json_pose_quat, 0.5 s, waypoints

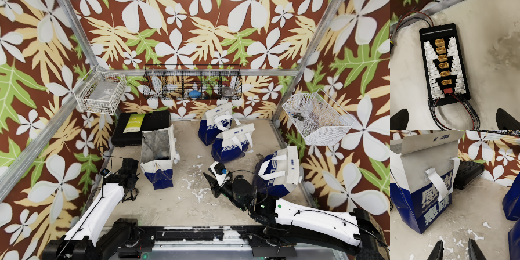R 199 -29 228, 72 65 -23, 67 -74 2, 27. L 193 387 91, 25 51 -82, 89 -45 -1, 89. Camera -97 26 839, 66 0 -75, -1 -100 -1
{"right": {"position": [0.199, -0.029, 0.228], "rotation": [0.219, -0.729, -0.287, -0.582], "gripper": 0.027}, "left": {"position": [0.193, 0.387, 0.091], "rotation": [0.161, -0.815, -0.498, -0.250], "gripper": 0.089}}

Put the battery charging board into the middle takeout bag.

{"left": {"position": [0.194, 0.400, 0.028], "rotation": [0.169, -0.796, -0.528, -0.242], "gripper": 0.094}}
